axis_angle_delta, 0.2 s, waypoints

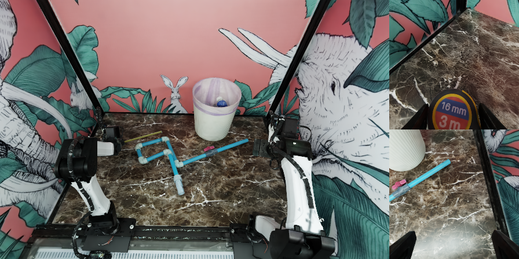R 263 -340 264, 55 -8 -83, -14 -99 0, 92. L 417 431 63, 60 50 -62, 63 -78 -1, 59. Camera -175 -42 882, 65 1 -76, 4 -100 2

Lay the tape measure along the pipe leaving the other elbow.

right position: 0.0 0.0 0.0; rotation: 0.39 0.89 -0.22 0.3; gripper: 9.3
left position: -1.1 -0.3 -3.2; rotation: -0.88 0.42 -0.23 1.6; gripper: 4.5
